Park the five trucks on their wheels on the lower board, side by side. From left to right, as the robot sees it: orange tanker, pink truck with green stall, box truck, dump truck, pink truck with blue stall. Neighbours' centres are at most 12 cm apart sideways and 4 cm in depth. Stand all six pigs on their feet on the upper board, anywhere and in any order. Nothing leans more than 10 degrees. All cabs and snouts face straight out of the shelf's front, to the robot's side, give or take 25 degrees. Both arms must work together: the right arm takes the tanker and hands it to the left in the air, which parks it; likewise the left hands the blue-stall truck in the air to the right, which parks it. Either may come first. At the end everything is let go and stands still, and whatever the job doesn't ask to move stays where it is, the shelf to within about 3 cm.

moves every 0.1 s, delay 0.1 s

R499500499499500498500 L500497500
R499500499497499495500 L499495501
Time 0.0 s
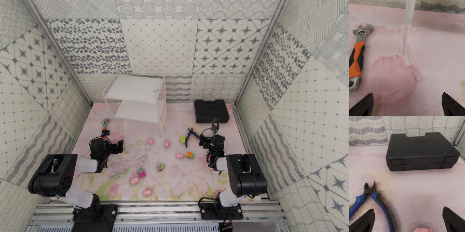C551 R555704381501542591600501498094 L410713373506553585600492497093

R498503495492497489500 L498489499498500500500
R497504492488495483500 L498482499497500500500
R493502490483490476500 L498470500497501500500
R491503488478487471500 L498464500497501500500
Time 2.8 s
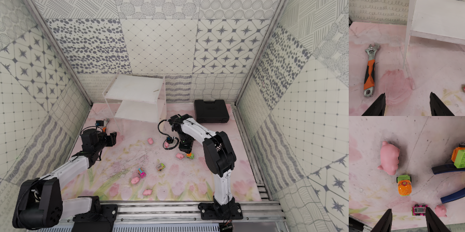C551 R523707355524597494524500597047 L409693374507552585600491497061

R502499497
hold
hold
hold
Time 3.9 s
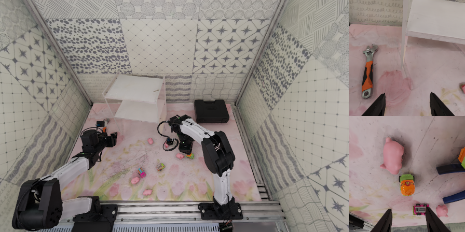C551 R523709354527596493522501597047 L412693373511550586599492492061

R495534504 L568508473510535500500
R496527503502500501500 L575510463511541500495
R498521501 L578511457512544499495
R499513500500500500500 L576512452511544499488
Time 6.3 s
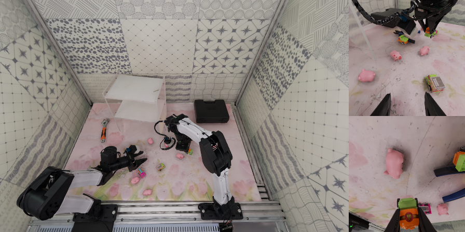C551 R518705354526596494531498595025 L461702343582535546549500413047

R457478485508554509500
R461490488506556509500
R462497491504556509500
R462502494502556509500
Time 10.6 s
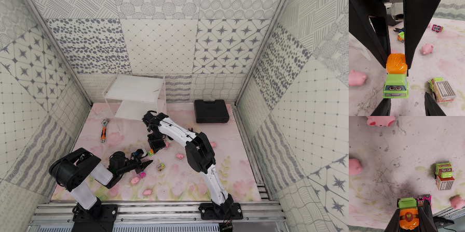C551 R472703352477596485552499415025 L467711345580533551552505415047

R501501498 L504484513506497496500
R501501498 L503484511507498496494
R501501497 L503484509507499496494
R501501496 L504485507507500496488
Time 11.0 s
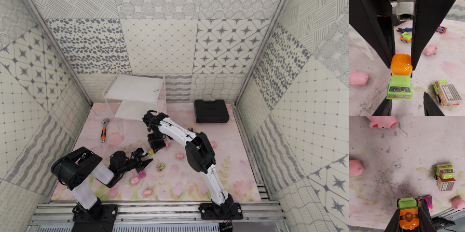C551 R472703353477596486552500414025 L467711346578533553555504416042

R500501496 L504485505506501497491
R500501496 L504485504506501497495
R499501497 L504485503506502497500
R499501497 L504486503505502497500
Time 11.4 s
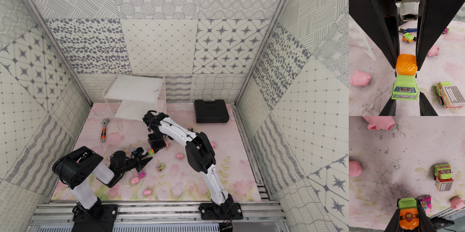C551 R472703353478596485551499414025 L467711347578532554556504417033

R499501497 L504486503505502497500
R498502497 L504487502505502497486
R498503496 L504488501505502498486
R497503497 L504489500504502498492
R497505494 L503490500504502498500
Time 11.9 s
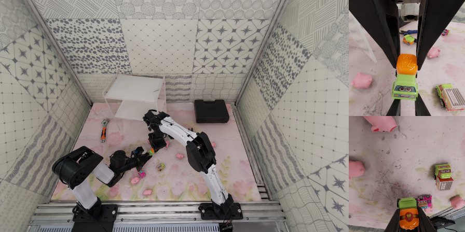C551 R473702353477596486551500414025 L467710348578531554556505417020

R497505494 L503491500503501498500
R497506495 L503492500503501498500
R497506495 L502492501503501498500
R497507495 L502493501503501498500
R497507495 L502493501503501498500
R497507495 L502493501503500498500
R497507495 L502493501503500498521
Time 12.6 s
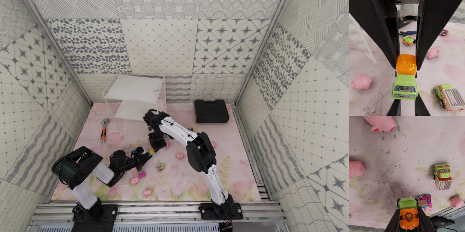C551 R473702353477596486551500414025 L468709348578530554555506417020

R497507495 L502493501503500498521
R497507494 L501492503503499499518
R498508491497498499500 L500491505503498499507
R498508490497498499500 L500491506503498499500
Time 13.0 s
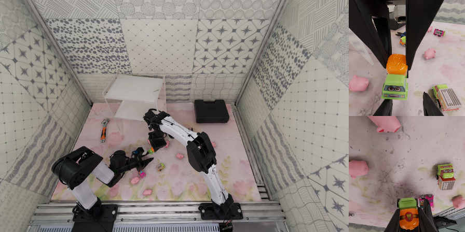C551 R472701355476596488550502414025 L469709347580530552553505415044

R499509489496498498500 L500492506502498499500
R499511489496498498500 L500493506502498499500
R499512489496498498500 L500494506502498499500
R499512489496498498500 L500494506502498499500
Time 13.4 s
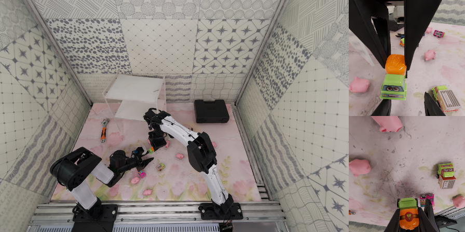C551 R472700355475596489550503414025 L469708347580529552553505416046

R499512489496498498500 L500494506502498499500
R499512489496498498500 L500494506502498499500
R499512489496498498500 L500494506502498499500
R499512489496498498500 L500494506502498499500
R499512489496498498500 L500494506502498499500
R499512489496498498500 L497497504502498499500
R499512489496498498500 L494500502502498500500
R499512489496498498500 L490499499502498499500
R499512489496498498500 L486499496
R499512489496498498500 L485497493
R500512489496498497500 L484495493
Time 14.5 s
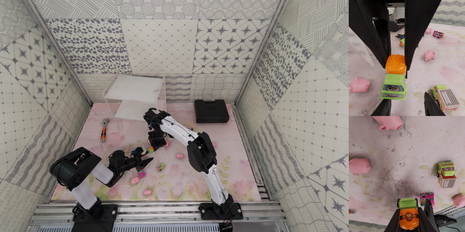C551 R472700355473596488550503414025 L468707347581528552553505415046

R502513490497498496500 L487497494501497501500
R504515492498498494500 L490500496501498502500
R506517492498498493500 L493504497
R506517492498498493500 L493507497499498502500
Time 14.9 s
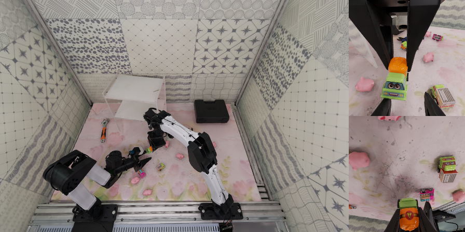C551 R470699354471595486550503414025 L466704346581526553553506416046

R505517492498498493500 L494509496499498503500
R505517492498498493500 L494509496499498503500
R505517492498498493500 L494509496499498502500
R505518493498499493500 L494508498498498502500
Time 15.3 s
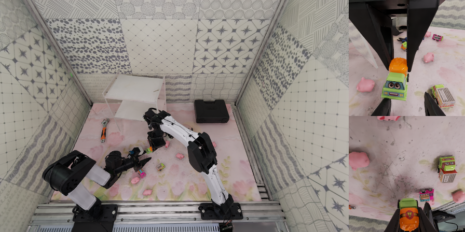C551 R470699354471595486551503414025 L466704345581525553553507416046

R506517494498499493500 L495508499498498502500
R507517495498499493500 L496508500497498502500
R507517496498499493500 L496508500497498502500
R510511497498499493500 L497508500497498502500
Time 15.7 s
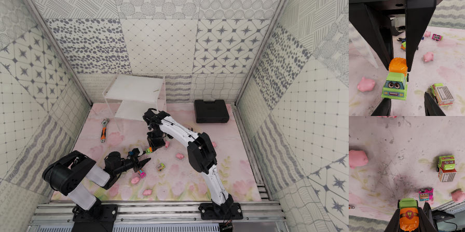C551 R470699353471595486551503414025 L465704345581525553553508416046

R512505499498499493500 L497508500497498502500
R518500502498499493500 L497508500497498501500
R524496505498499494500 L497509500496498502500
R528498508498499494500 L497512498494499502500
R527499510499499495500 L497516497493500503500
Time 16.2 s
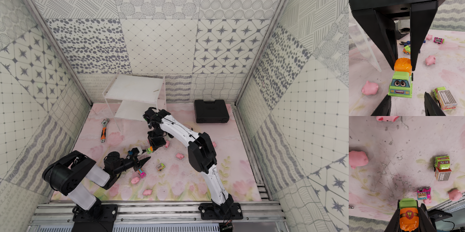C551 R472697353473595484552500415025 L465701346581520556554512417046

R519499512501500497500 L498521495490500504500
R512498511502500498500 L499524494489500504500
R507498508503500499500 L499524493489501504500
R505498508503500499500 L499522494490501504500
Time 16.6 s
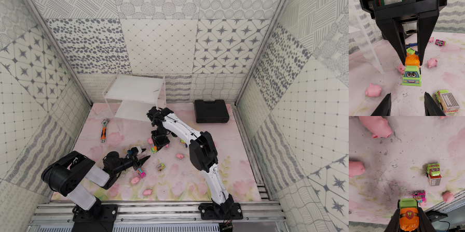C551 R477697354476595481552497415025 L465701347580520556555512417046

R505498508503500499500 L499519494492501504500
R505498508503500499500 L500513495494501502500
R505498508503500499500 L500508496496501501500
R504498507 L500504497
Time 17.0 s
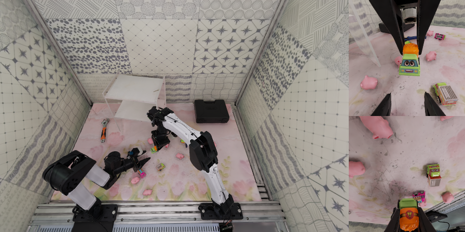C551 R477697354476595482553497415025 L464705346580526555555508417046

R502499504 L501500498
L501498498
L501498499
L501497499
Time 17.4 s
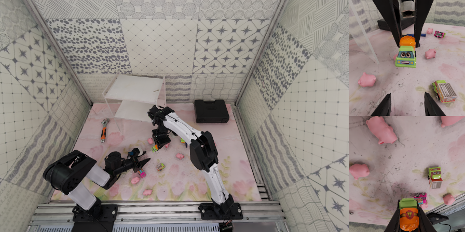C551 R478697356477596484552498415025 L464706345579527554554507416046

L500498500
L500498500
L500498500
L500498500
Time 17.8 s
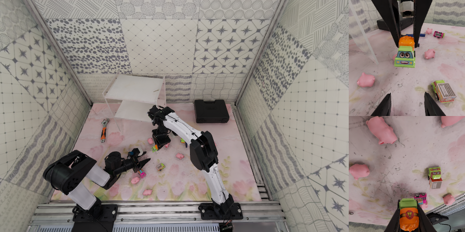C551 R478697356477596484552498415025 L464706345580527554554507416046

L500498500
L500498501
L500497501
L500497501
L500498500
L500498501
L500498500
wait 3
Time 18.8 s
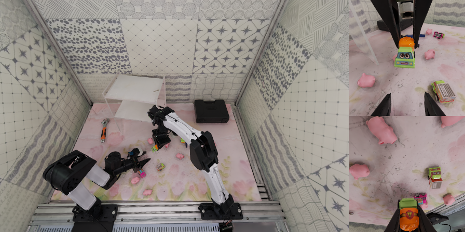C551 R478697356477596484552498415025 L464706345580527554554507416046

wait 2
L502499501499500501500
L503497503498501502500
L506496506496501505500
L509496509494502507500
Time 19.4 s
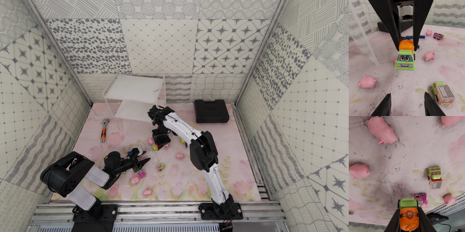C551 R478697356477596484552498415025 L464704345580526554554507416046

L512498509492503510500
L511504508490503512500
L510508506488503514500
L509510506487503515500
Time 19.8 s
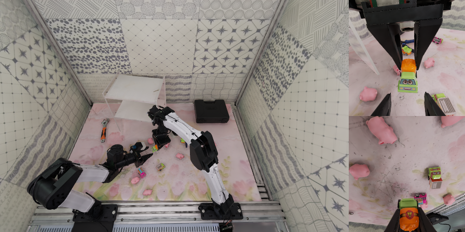C551 R478697356477596484552498415025 L469698349581531550551507414046

L508509505490502513500
L507507505492501510500
L505507503494500508500
L505504504496500506500
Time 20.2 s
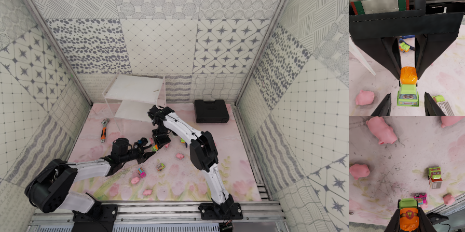C551 R478697356477596484552498415025 L472698351579541545548504412046

L504502505498499504500
L503502506499499504500
L501503505499499503500
L501503505500499503500
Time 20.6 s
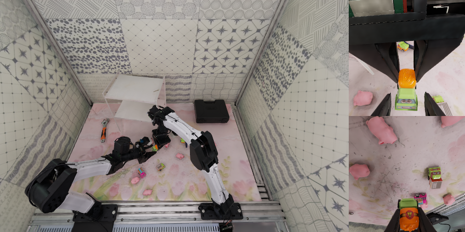C551 R478697356477596484552498415025 L473698351579543544548503412046

L501503504
L501503504
L501503504
L500502504
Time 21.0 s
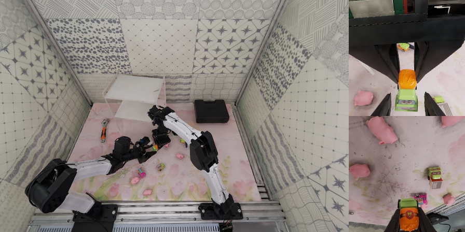C551 R478697356477596484552499415025 L473697351578544545548503412046

L500503503
L500503501
L500502500
hold
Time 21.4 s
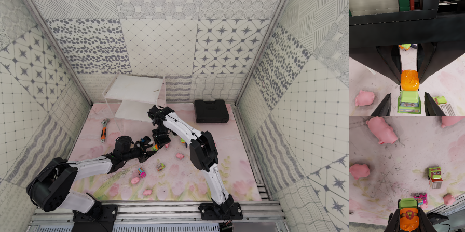C551 R478697356477596484552499415025 L473698352577545545549504413046

hold
hold
hold
L501499500500500500486
L501499499500500500486
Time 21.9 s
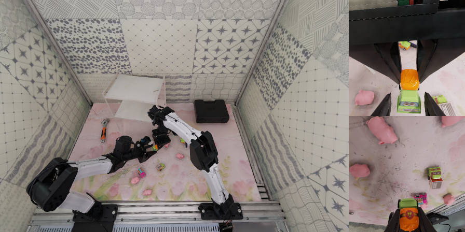C551 R478697356477596484552499415025 L473698352577546545548504413043

L501500499500500500478
L501500500500500500486
L500500500500500499490
L500500500500500499491
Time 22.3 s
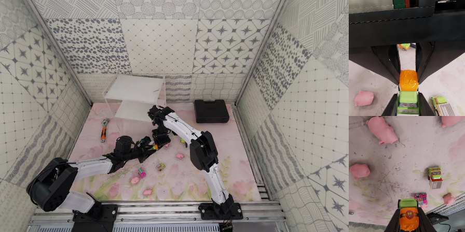C551 R478697356477596484552499415025 L474698352577546545548504413028

L500500500500500500491
hold
R501500500500500500518
R501499500500500500518 L500498500
R501499500500500500512
hold
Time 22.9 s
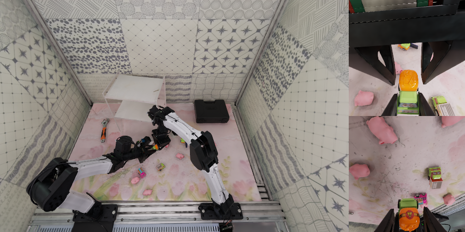C551 R478697356477596484552499415042 L474698352577546545548504413028

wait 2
R500499495
R499499491499500499500
R496495484 L497498498500501499490
R492488480502500501500 L493498495
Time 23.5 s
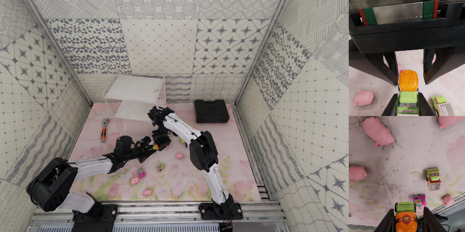C551 R479698355478596483552496415042 L474698352577546545548504412028

R490482469503500502500 L486498489498502500490
R489475462504500503500 L480497484498502500490
R487478476518487505500 L461490502499491500490
R486485493532473505500 L446486522499478500490
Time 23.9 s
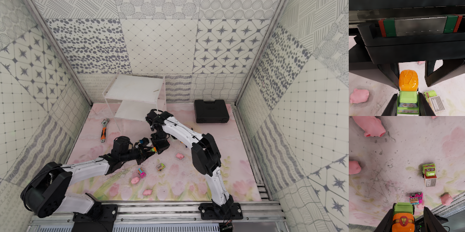C551 R477696349478597489552502415042 L472696347580545540544501410028

R491497503536464501500 L432475546501466500490
R500508505534460494500 L422465563504456499490
R509520504529458485500 L415457574506448498490
R519531500526458476500 L408448583510442497490
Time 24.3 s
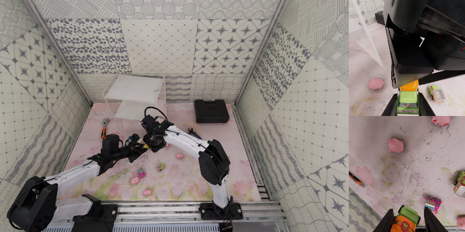C551 R465691356461590522569544442043 L461690350577544547554496416028

R527542496523459468506 L399444592514436499490
R533553492521459462506 L388440599517430500490
R538563490519460456500 L382444599519428502490
R541573488517460451500 L375449599520426504490
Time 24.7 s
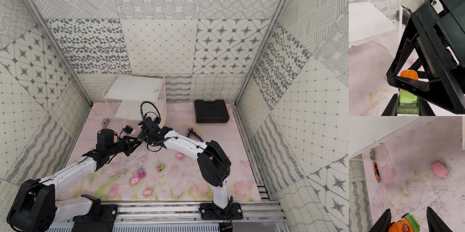C551 R457686368451572549579560490050 L454686359568546557568489428028

R541582489515461448500 L373455593520428506490
R541589493516463447500 L370457590520428507490
R544591497513468448500 L374454587521431508490
R547592499511474450500 L381448581524436508490
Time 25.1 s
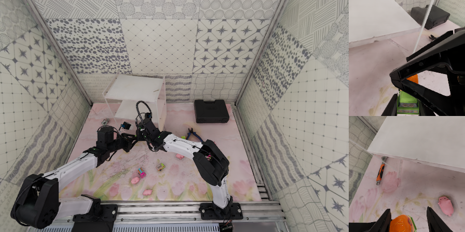C551 R451685374444557560583544535051 L447689366557551564579487441028

R500500500500500500500 L500500500500500500490
R500500500500500500500 L500500500500500500490
R483467503501503514500 L522510483495511498490
R482462504505501512500 L508510489496505499490
